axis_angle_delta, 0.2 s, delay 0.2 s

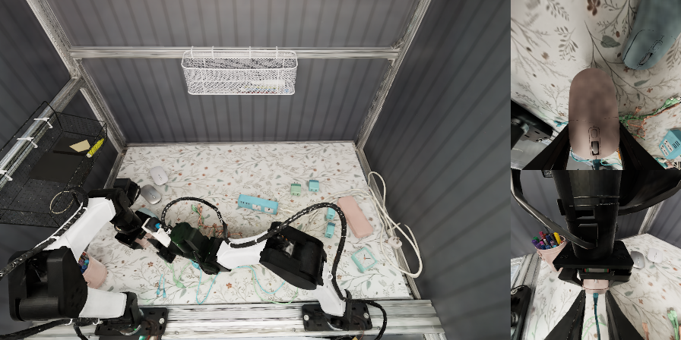R 206 246 154, 37 89 -28, 92 -38 0, 28. L 228 298 95, -1 -10 -99, 90 -44 4, 58. Camera -124 -63 885, 63 -1 -78, -2 -100 0

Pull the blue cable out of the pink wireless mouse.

right gripper: 2.8
left position: 0.0 -0.1 0.1; rotation: -0.98 -0.11 -0.15 0.9; gripper: 1.7
